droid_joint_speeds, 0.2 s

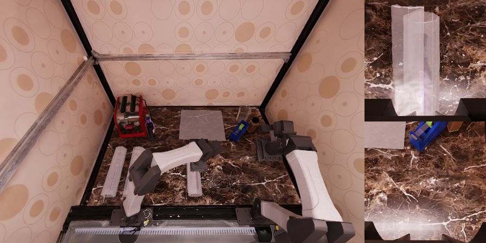R joints -6 64 71 -73 -3 -6, 200 -322 200, 41 0 -91, 0 -100 0, 50. L joints -60 114 94 -66 -15 -60, 194 -18 80, 27 6 -96, 2 -100 -6, 30. Camera -125 62 876, 64 -1 -77, -1 -100 0

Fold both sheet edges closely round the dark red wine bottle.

[0.00, 0.00, 0.00, 0.00, 0.00, 0.00, 0.32, -0.05, 0.20, 0.29, -0.18, -0.03, -0.05, 0.60]
